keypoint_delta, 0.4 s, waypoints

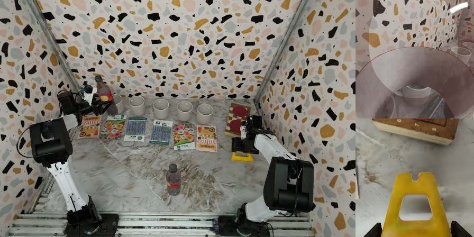R 329 789 463, 5 94 35, 99 -2 -11, 75. L -354 683 681, 74 13 66, 67 -7 -74, 60. Camera 875, 1 77 63, 100 -2 0

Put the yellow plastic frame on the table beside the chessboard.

R493546483503494503476497520 L545506513502494475550499453
